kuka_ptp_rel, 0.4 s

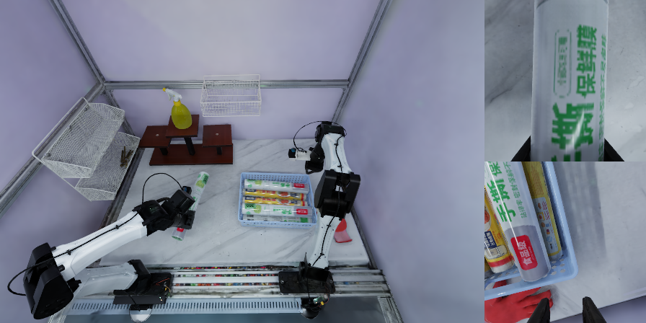R joints -12 122 117 -80 -6 -84, 424 -371 153, 10 9 -99, 95 -30 6, 27. L joints -44 68 48 -49 -15 -29, 215 155 123, 41 -6 -91, -21 -98 -3, 47. Camera -119 -71 884, 63 0 -78, -1 -100 -1

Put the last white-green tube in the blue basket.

R: PTP_REL {A1 5.53, A2 6.93, A3 5.62, A4 -2.50, A5 1.19, A6 -4.16}
R: GRIP(25.8)
L: PTP_REL {A1 -0.86, A2 8.27, A3 6.93, A4 2.75, A5 4.69, A6 10.13}
L: GRIP(3.5)
